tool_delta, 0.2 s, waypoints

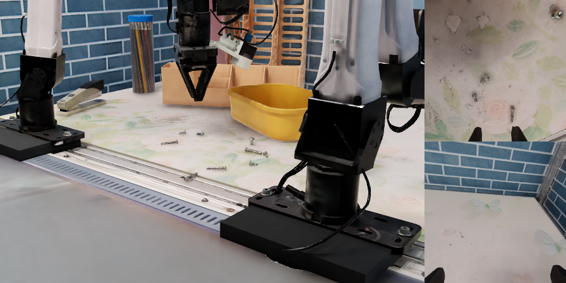R 392 174 849, 70 18 69, 71 -15 -68, 94. L -30 205 974, 3 100 1, 21 1 -98, 24. Camera 296, 0 30 96, 100 0 0

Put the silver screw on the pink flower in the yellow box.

R500500500 L473514520499501499501
